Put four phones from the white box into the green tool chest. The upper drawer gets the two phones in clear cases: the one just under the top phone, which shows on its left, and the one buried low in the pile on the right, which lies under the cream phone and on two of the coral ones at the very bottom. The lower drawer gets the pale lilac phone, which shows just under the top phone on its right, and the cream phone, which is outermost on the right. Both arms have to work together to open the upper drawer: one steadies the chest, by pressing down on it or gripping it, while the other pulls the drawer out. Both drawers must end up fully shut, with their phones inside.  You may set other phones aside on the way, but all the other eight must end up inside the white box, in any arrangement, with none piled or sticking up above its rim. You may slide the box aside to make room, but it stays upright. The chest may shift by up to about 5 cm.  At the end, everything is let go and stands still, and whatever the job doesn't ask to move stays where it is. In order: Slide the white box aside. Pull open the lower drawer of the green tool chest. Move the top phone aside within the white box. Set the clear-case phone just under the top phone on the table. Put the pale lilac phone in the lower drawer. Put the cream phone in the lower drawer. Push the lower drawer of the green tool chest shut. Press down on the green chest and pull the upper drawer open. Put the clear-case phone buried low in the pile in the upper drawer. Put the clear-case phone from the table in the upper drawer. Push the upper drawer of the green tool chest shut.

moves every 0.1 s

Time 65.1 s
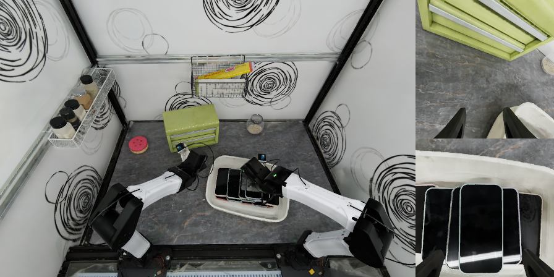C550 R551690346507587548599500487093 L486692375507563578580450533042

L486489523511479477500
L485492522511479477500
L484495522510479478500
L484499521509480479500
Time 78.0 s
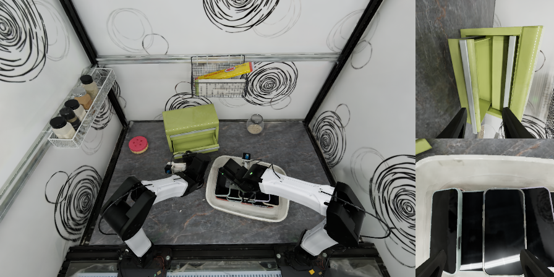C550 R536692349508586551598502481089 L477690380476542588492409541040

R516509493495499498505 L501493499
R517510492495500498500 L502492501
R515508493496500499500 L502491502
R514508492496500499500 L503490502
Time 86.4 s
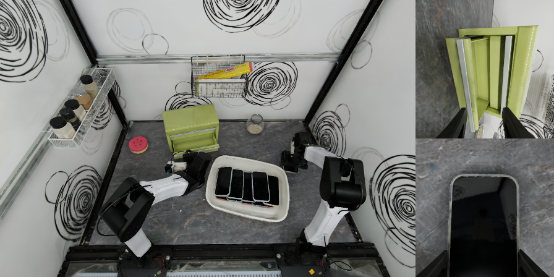C550 R606715386511593535597497478076 L478688380476542588492409541040

R501492526514498500490
R501488526515498500490
R500490523513498501490
R500493522512498501490
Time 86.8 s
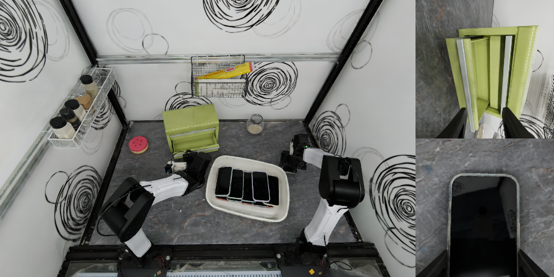C550 R607718388512591539597497478076 L478688380476542588492409541040

R499494520511498501490
R499496517510498501490
R499497515509498501490
R498499514508498501490
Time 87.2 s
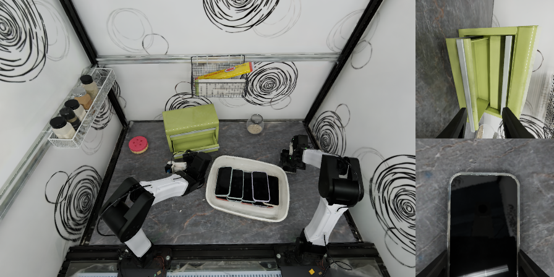C550 R607719389512590542597498478076 L478688380476542588492409541040

R498498513507498501490
R499498511506498501490
R498498509505499501490
R498498508504499501490
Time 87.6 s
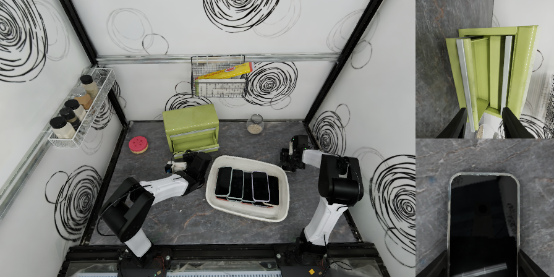C550 R607719390511589544598499478076 L478688380476542588492409541040

R499498508504499501490
R499498507504499501490
R499498507504499501490
R499498505503499501490
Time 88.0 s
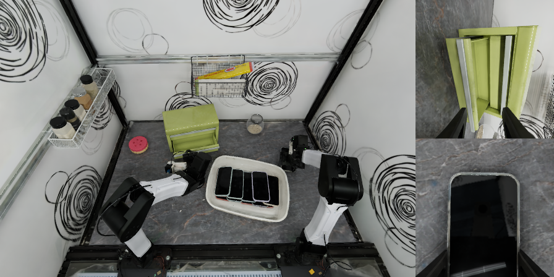C550 R606719391510588545598500478076 L478688380476542588492409541040

R499498503
R500498503
R500498503
R500498503
R500498503
R500498503
R500498503
R500498503
R500498503
R500498503
R500498503502499500514
R500498503502499500514
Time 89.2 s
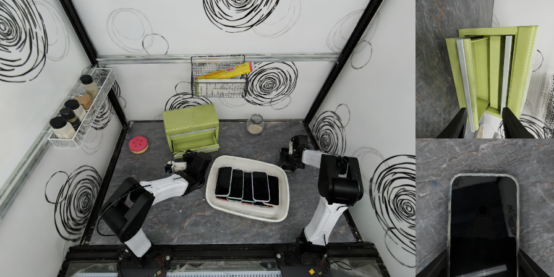C550 R606719392510588547598500479082 L478688380476542588492409541040

R500498503501499500512
R500498500
R500498499
R500498499
R499482498
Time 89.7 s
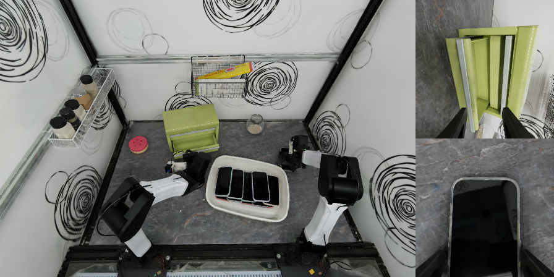C550 R606719392510587547598500479088 L478688380476542588492409541040

R499466498
R495444495
R492422494
R480418484504500499505
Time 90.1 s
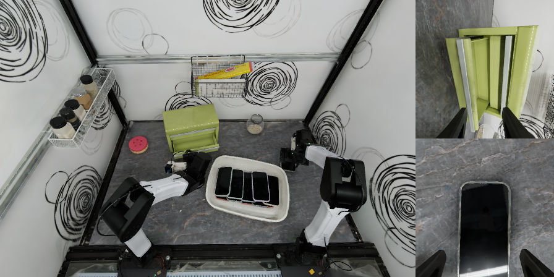C550 R606707391509588546598500480089 L478688380476542588492409541040

R470427471503499499505
R461456460
R463480457498499500500
R468496456497501500500
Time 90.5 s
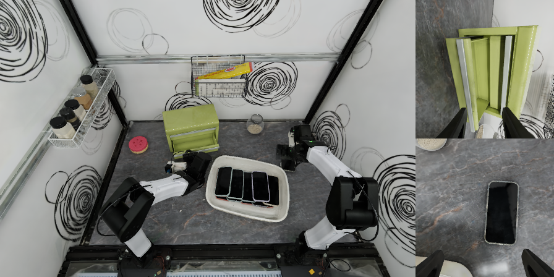C550 R594693382506587548599501486093 L478688380476542588492409541040

R480499468498502499500
R480494473
R478490474503502499500
R472490468503502499500
